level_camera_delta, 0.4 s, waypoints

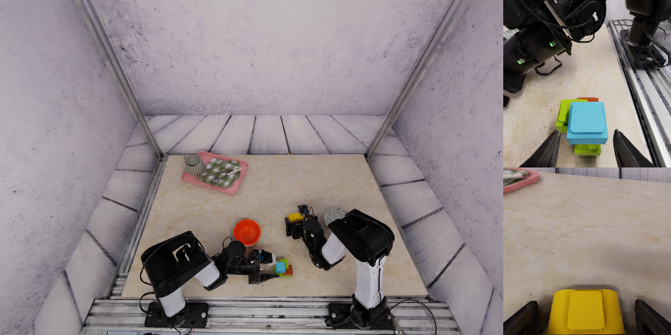R 195 880 453, -20 44 88, 97 -1 23, 86. L 77 833 233, 94 35 4, 4 2 -100, 48. Camera 895, 0 76 65, 100 0 0

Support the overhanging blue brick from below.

R500500500500500500501 L500500500500500500458
